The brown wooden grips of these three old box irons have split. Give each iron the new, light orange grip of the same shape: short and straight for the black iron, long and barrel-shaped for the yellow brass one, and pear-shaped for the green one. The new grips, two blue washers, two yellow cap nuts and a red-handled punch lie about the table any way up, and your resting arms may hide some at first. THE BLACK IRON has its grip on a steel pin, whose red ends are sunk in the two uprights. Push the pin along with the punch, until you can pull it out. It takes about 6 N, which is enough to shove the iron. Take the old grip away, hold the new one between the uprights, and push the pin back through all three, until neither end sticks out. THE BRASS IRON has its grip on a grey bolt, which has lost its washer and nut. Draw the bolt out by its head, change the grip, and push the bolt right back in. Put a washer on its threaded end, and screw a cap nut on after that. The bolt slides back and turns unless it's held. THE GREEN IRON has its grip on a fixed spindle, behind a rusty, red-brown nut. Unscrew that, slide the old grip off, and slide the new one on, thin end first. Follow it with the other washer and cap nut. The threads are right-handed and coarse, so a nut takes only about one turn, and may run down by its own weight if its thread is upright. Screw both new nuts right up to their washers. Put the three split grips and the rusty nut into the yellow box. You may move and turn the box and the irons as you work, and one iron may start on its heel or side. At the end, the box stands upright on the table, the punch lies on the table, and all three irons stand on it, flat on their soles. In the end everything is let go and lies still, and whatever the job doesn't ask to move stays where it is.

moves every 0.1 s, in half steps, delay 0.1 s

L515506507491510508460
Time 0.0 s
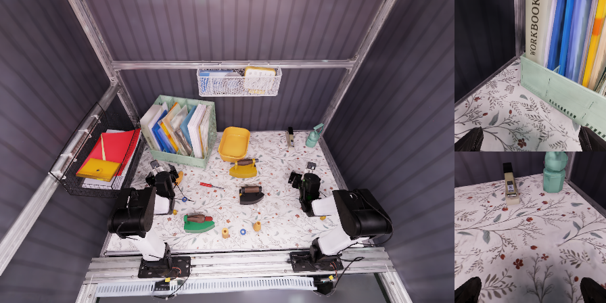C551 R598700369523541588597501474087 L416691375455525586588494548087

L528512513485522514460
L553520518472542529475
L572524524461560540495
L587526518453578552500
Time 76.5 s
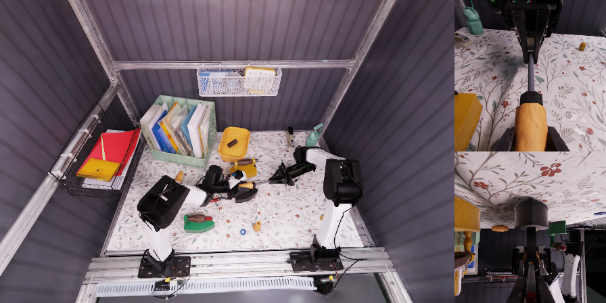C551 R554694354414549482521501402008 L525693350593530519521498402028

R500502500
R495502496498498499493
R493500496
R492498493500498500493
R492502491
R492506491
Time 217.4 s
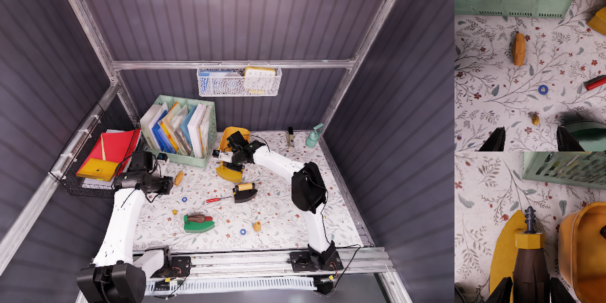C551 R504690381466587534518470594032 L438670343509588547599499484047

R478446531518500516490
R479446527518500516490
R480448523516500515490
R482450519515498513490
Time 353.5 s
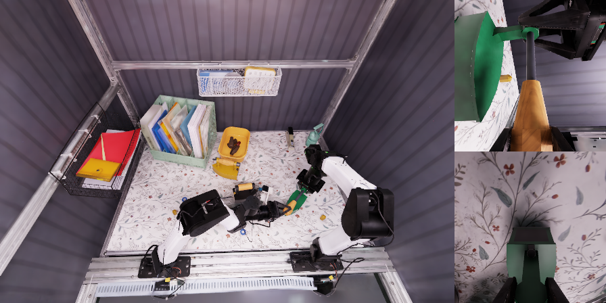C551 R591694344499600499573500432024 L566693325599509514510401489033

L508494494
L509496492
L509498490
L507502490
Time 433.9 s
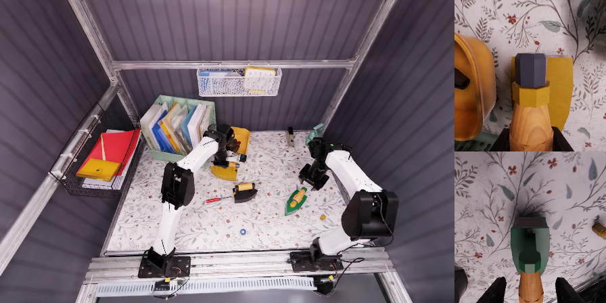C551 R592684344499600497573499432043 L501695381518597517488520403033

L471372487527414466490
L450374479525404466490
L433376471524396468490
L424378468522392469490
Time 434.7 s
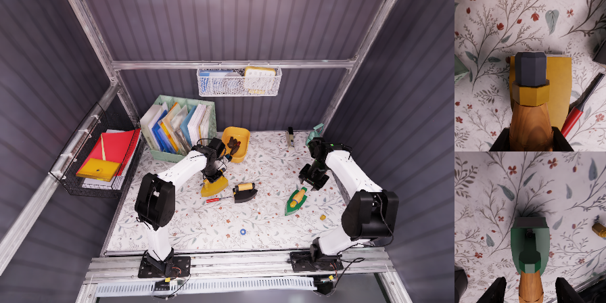C551 R592684344499600497573499432043 L485694363505598520569511429033

L409386476521386492490
L409396470518386497490
L411406464513388504490
L412414459512388510490
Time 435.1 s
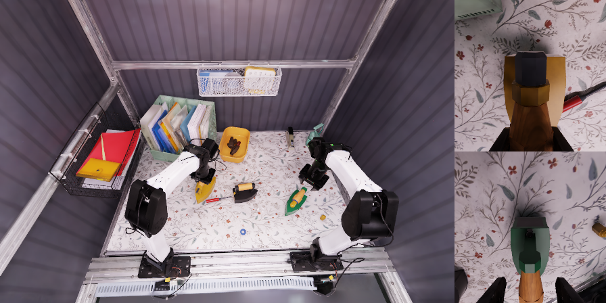C551 R592684344499600497573499432043 L473689358493598516596511474033

L414424459511392518490
L413432463513394525490
L415446470513406531490
L416462474512418535490
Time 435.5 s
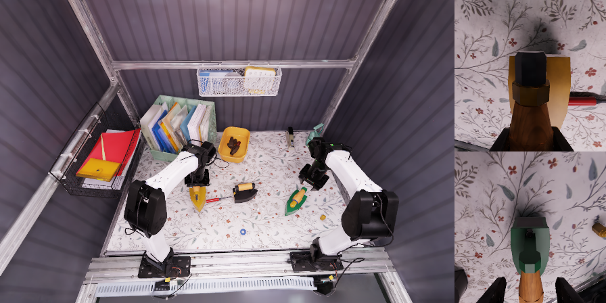C551 R592684344499600497573499432043 L464689351481598504596518522033

L422472476508436536490
L425480473502452534490
L433474473501470530490
L441466476500482527490
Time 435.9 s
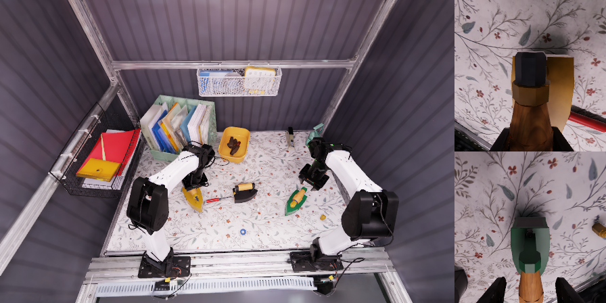C551 R592684344499600497573499432043 L458693348473596497583525550033

L449456482501492523490
L452450487501496523490
L452450487501500523490
L452450487501500523490
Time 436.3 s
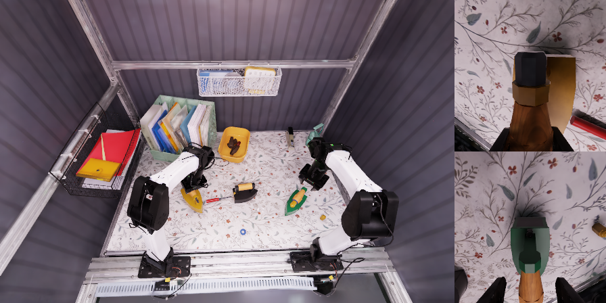C551 R592684344499600497573499432043 L457694347471596495579527555033

L452448487501502523490
L454450488500502521490
L458452487500502519490
L466458488500502515490
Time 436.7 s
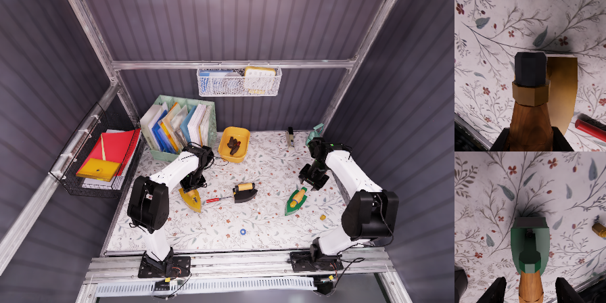C551 R592684344499600497573499432043 L454693347468594495578530556033

L475468486500502513490
L483478487498502508490
L491490489
L498500493
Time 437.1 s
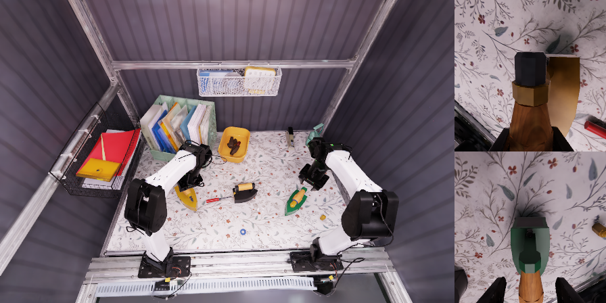C551 R592684344499600497573499432043 L451688346463593496576533556033

hold
L501504502
L503504503
L503504503
L503504503
L501504502
L501504502
L501504502
L501504502
L501504502
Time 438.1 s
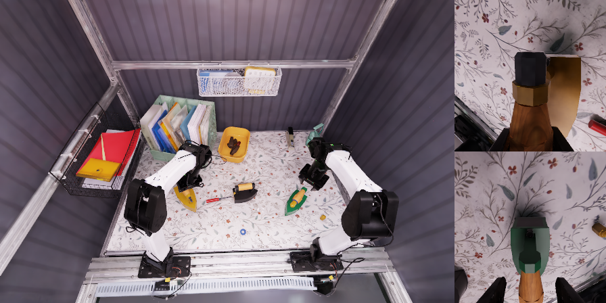C551 R592684344499600497573499432043 L450687346462592495576534555033

hold
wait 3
L503510503502500501490
L508518507502502499490
L509530505
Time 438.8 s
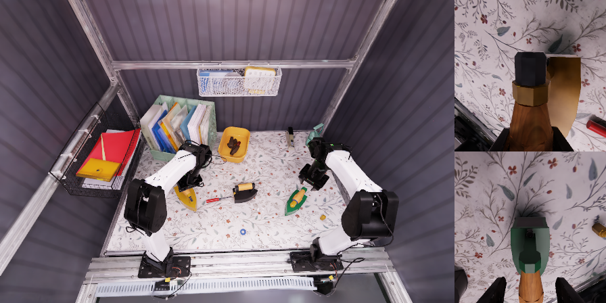C551 R592684344499600497573499432043 L451687346463593496576533556033

L506538502
L505542497
L505532497
L505530497
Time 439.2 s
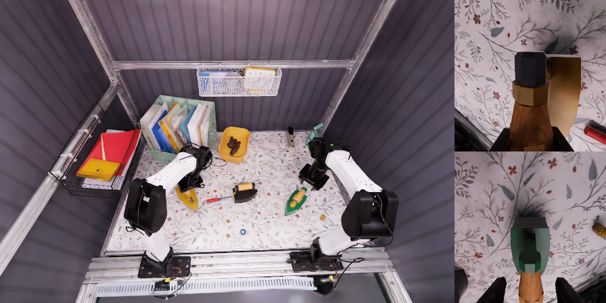C551 R592684344499600497573499432043 L451691347463593497576532556033

L505528497
L506532495
L504532495
L504530495495500503490
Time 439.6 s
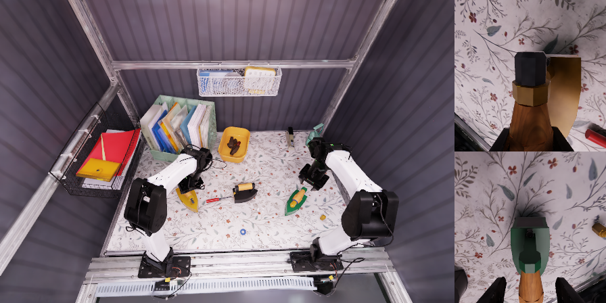C551 R592684344499600497573499432043 L451693347463593498577532556033

L502528492495500503490
L502524494495500503490
L500522492
L502520494
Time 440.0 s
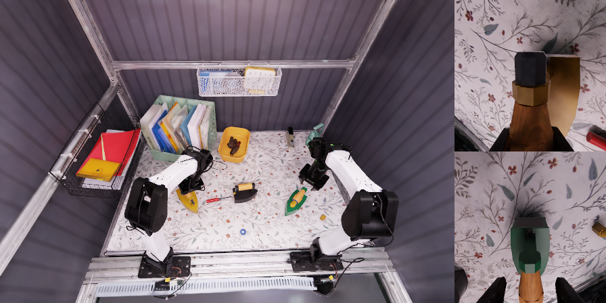C551 R591684344499600497573499432043 L451695346463593498577532556033

L502518494
L500518494
L502518494
L502516494
L504516495
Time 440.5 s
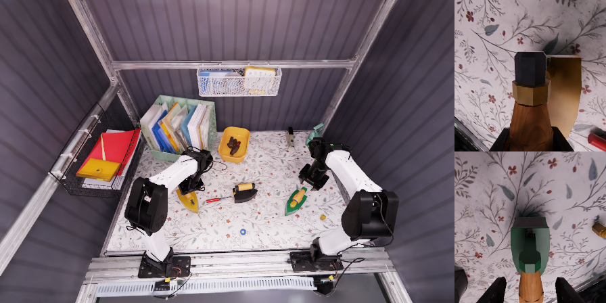C551 R591684344499600497573499432043 L451696346462593498577533555033

L504514495
L504512493
L504510493494498498490
L504510493494498498490
L502510492494498498490
L502510492494498498490
L502510492494498498490
L504510493494500498490
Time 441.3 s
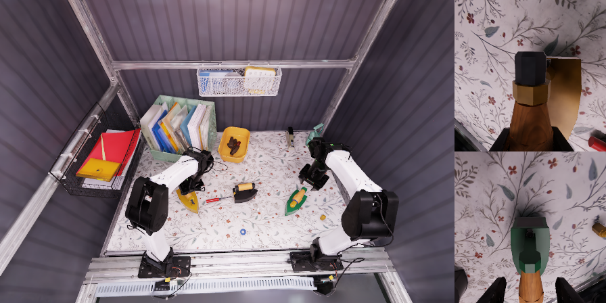C551 R591684344499600497573499432043 L451696347461592498576533555033

L502510492494500498490
L502510492494500498490
L502510492495500496490
L504510493495500496490
L502508492495500496490
L502508492
L504508493495500496522
L504508493495500496522
L503504497497500497516
L506492508506500495500
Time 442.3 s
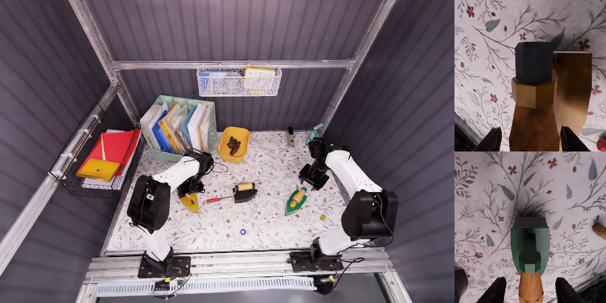C551 R591684344499600497573499432043 L451699344460591494576537554054

L505488512507500496500
L505488512507500496500
L505474504503498497500
L507460496500498500500
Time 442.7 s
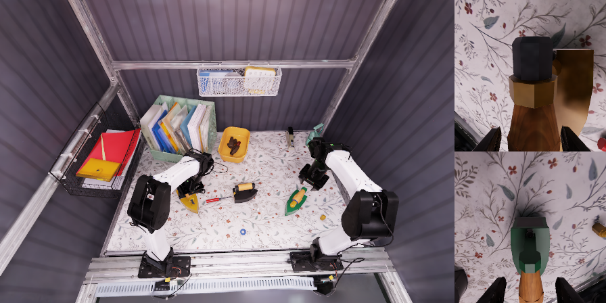C551 R591684344499600497573499432043 L451699344461592493576537554054

L515428492493500496492
L522404488486504492492
L507396525488502459495
L484402558489502432500
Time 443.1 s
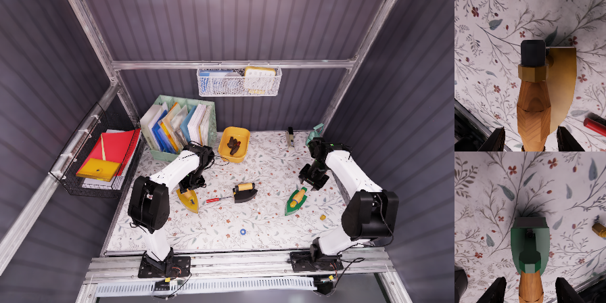C551 R591684344499600497573499432043 L454688347466594493578532554047

L444460579489496426500
L423518587487494431500
L451558550484504451500
L482564526485508466500
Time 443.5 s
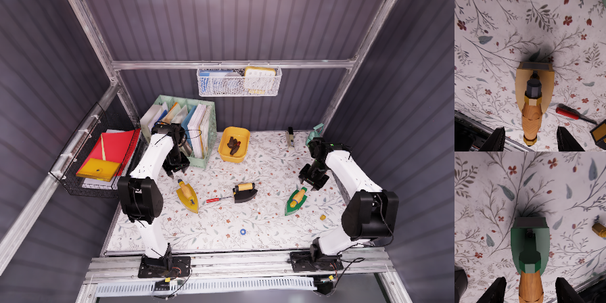C551 R591684344499600497573499432043 L441680359498600491578507563047

L507536511496512480500
L514516508502510486500
L510512509502506492500
L506512508501504496500
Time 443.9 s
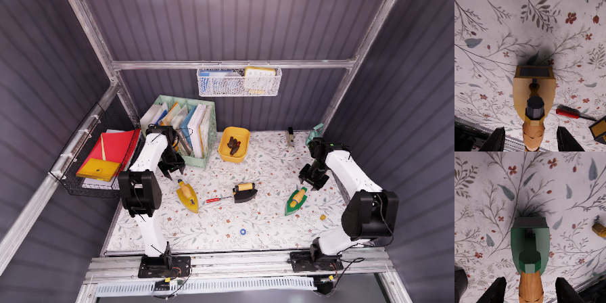C551 R591684344499600497573499432043 L440685361508599486580502560047

L504512507
L502512507
L503510505
L501510502
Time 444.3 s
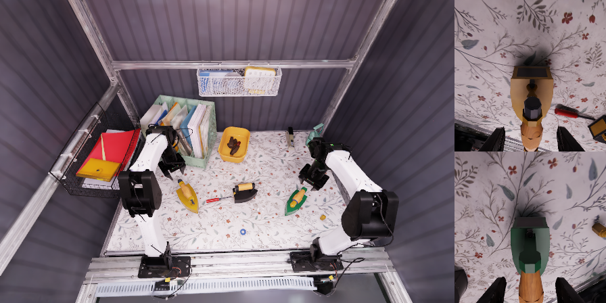C551 R591684344499600497573499432043 L441685361509599487580501560047

L501508502
L500506500
hold
hold
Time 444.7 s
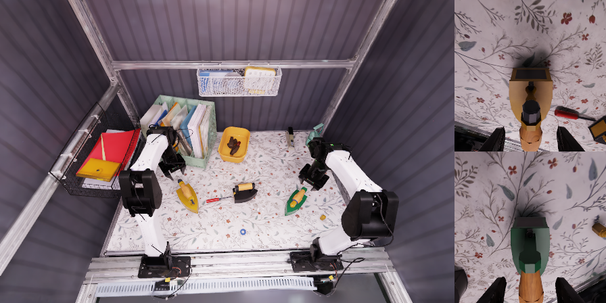C551 R591684344499600497573499432043 L441687362509599487581500559047

hold
hold
R490492486496502501512 L503510505502500499500
R481482473489506501512 L505520510506500500500
R450470460485506502507 L507538504504502499500
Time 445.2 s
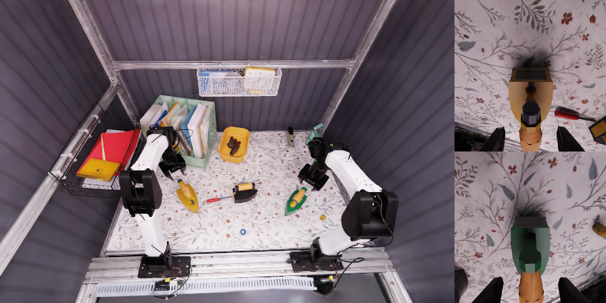C551 R591683344499600497573499432051 L441688362509599486581500559047

R423462449480508502500 L507546498
R386478434480500502500 L507538496504500499500
R363496423480496502500 L508526500504500499500
R351522413485494502500 L506504508509500499500
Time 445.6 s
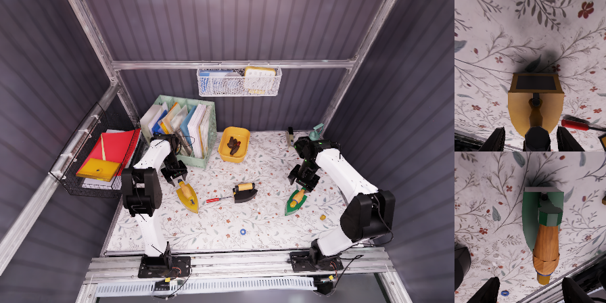C551 R576679338498600491576495435054 L441697359510598482581503559047

R352540409487496500500 L504496507509500499500
R356558410493498504500 L505490506506500500500
R355566420500500508500 L503486505506500500500
R355578427503500511500 L503484505506500500500
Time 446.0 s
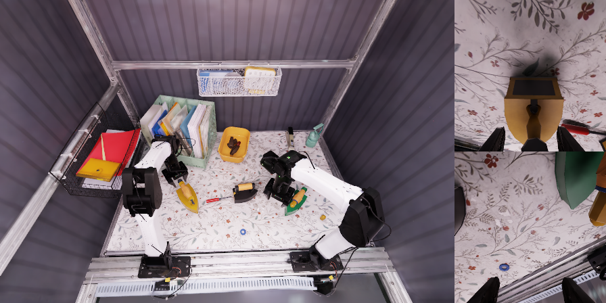C551 R550684324498599486584494446054 L442699359510598483581502559047

R356588429504498514500 L503484505506500500500
R374586439503496511500 L503486503
R392580448501496509500 L503486503
R424562467500498506500 L501488502504500499464
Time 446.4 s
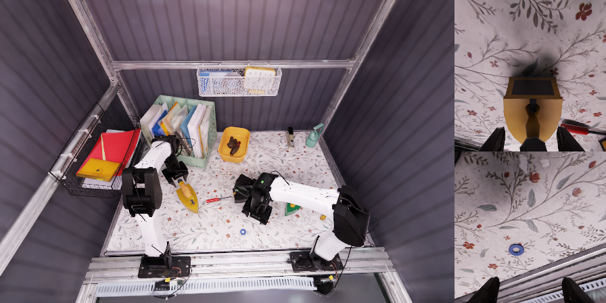C551 R529696310494599486589499454054 L442698360510598484581501559047

R454548473 L499492502502500501464
R481530488 L500498500500500500481
R496520493 L498500499499500502490
R506518495 L498500499499500502490
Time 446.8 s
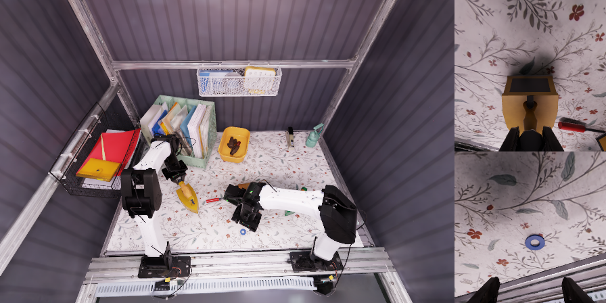C551 R520701307491599487589503455054 L442697360511598486581500559021

R510518495498500493500 L498500499499500502490
R512518495498500493500 L501500498
R512518493498500493500
R510516495497500495500 L501500496
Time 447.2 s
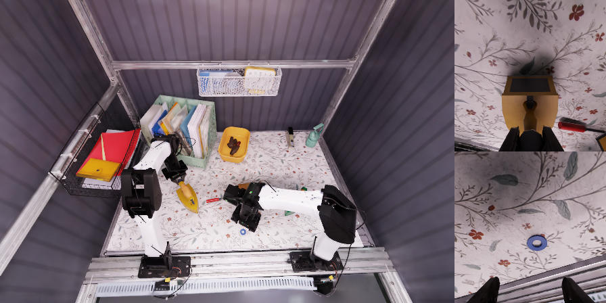C551 R520702307491599487589502454054 L442697360510598486581500558021

R507510496
R502504499 L501500496
hold
hold
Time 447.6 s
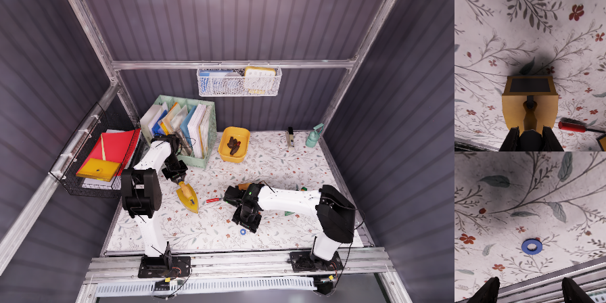C551 R521703306492599486589500454054 L442697360510599486581500558021

hold
hold
hold
hold
L501502496
L501502496
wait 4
R493510502501500502500
R486520504503500505500
R487542500
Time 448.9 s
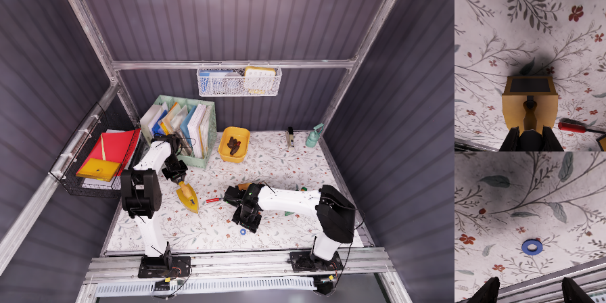C551 R521704306492599486589501454054 L442697360510599487581500559021

R491560495
R494560492500500500500
R492552493
R488532498501500502500
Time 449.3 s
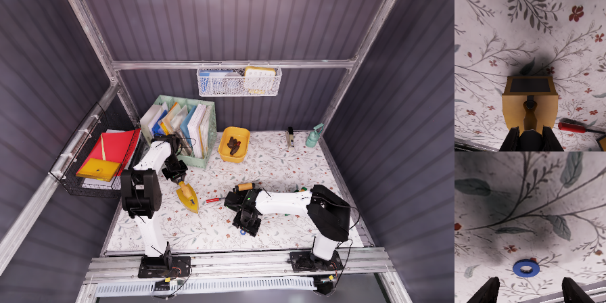C551 R522713305494599485589499454054 L442697360510599487581500559021

R490520499
R492510500
R494504498
R496504499
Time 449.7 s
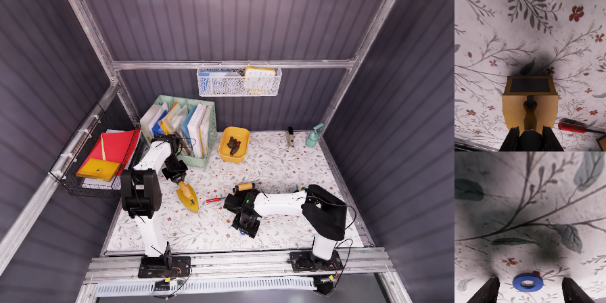C551 R521716304493599486589500454054 L442697360510599487581500559021

R499504498
R497504497
R497504497
R499504498501500498466
R499504498501500498466
R498504499501500498481
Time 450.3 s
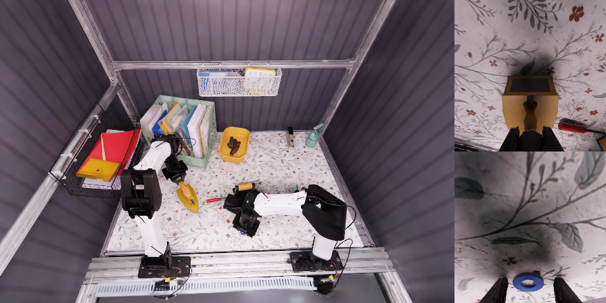C551 R521716304493599486589500454033 L442697360510599487581500559021

R499498502501500498495
R500498500500500500495
R499498502500500500495
R507486498499500496505
R514472494498500493500
R498448508508488500500
R475422522522478511500
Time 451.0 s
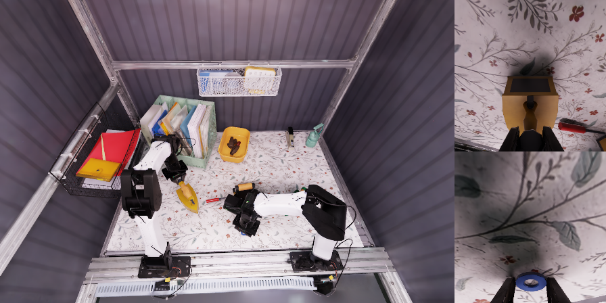C551 R521716304494599485589498454026 L442697360510599487581500559021

R436412539548454529500
R411414550569432542500
R400424553587422545500
R393432557597420544500
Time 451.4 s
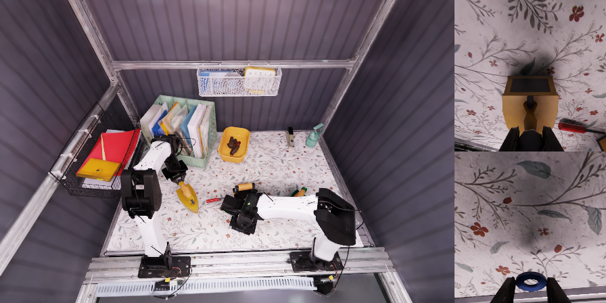C551 R514707306484599501596515477026 L442697360510599487581500559021

R390430559608426543500
R380416564616432546500
R375402567621444547500
R371388567627456549500
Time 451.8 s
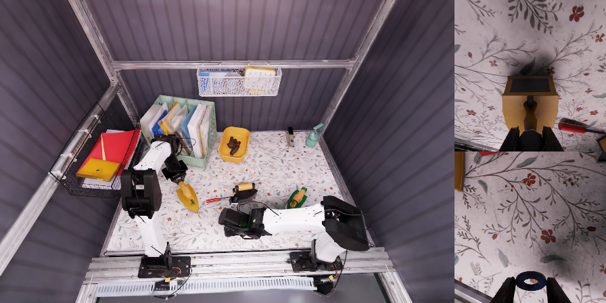C551 R503705309462587532591530528026 L442697360510599487581500559021

R374382564626472545500
R383388561623488542500
R391402557616504531500
R398408553609516527500
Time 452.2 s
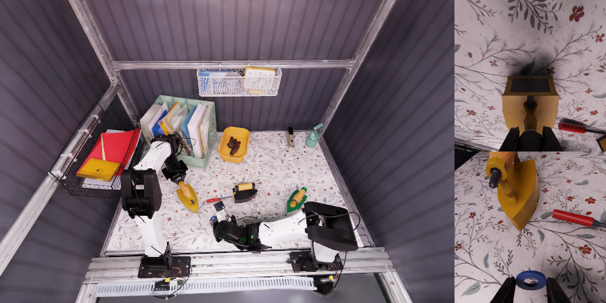C551 R487701314441554561578516561026 L442697360510599487581500559021

R406418555582520525500
R411416559556520528500
R439410557535518529500
R460418548521514527500
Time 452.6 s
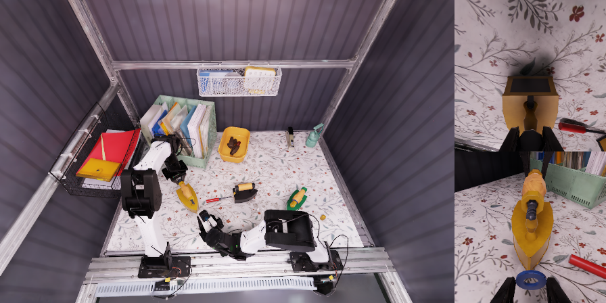C551 R473702318442527576578494562026 L442697360510599487581500559021

R484438539513512521500
R493454531508510515500
R494464521506506514500
R492466519504506514500
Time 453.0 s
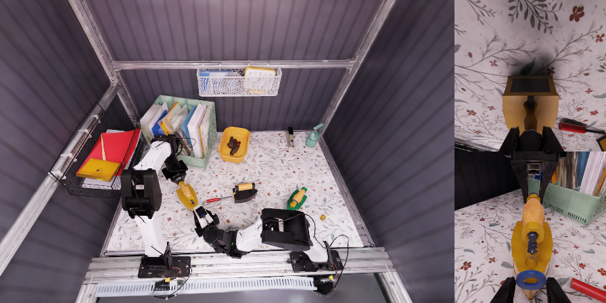C551 R470697322443520579580495559026 L442697360509599487581500559021

R492466519504506514500
R492466519504506514500
R493470515503504511500
R495478509501504509500
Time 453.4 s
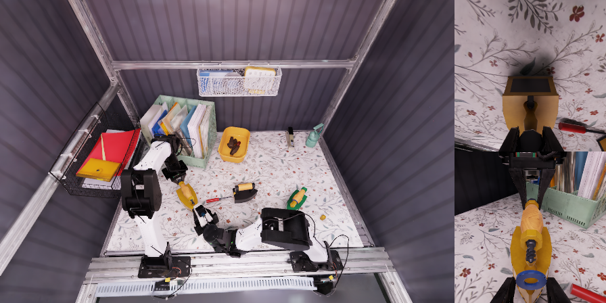C551 R470695323443518580581497558026 L442697360509599487581500559021

R497490503
R498494499
hold
hold
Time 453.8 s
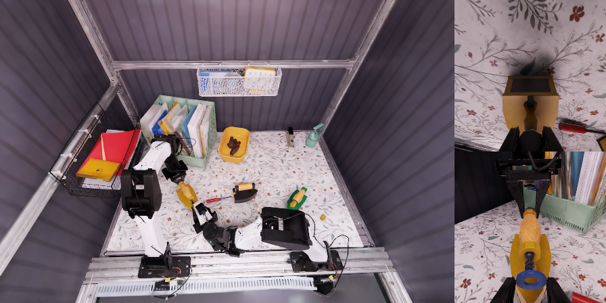C551 R469693324444515581582499557026 L442697360509599487581500559021

hold
R498504501500498500500
R495504503
R494506505
R494508505
R497506503
R498504501
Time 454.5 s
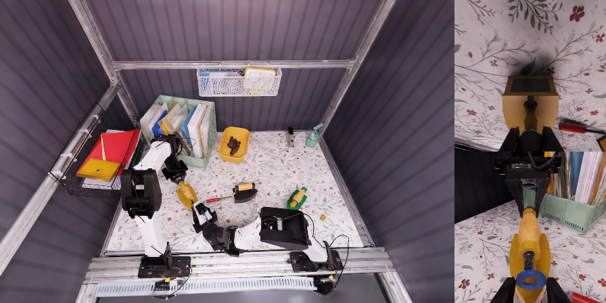C551 R469694324444515582583499556026 L442697360509599487581500559021

hold
hold
R498502501
R498502501
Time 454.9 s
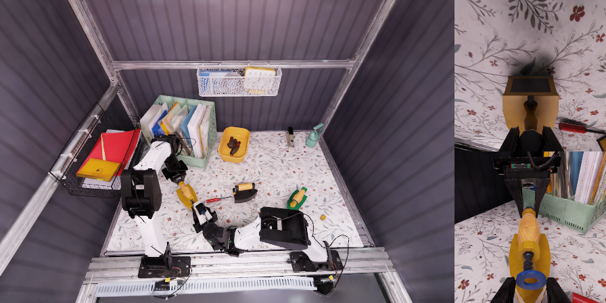C551 R469694325444515582583499556026 L442697360509599487581500559021

hold
R498502499
hold
hold
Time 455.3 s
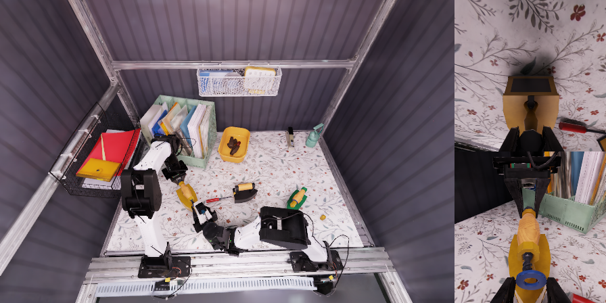C551 R469694325444515581582499557026 L442697360509599486581500559021

hold
hold
R499502496502498501500
R498502493
R498502493
